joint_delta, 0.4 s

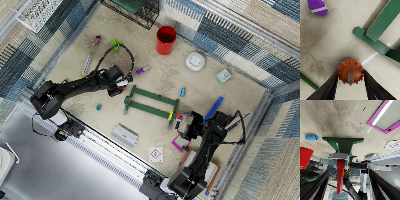R joints -5 103 80 -72 -40 71, 319 -223 132, -3 64 -77, -98 -17 -10, 90. L joints -20 99 56 -32 5 20, 315 174 24, 19 -17 -97, -65 -76 0, 56. Camera 163 -126 1189, 16 9 -98, 53 -85 0

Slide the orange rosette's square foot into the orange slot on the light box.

R500500500500500500501 L519455558449547506459
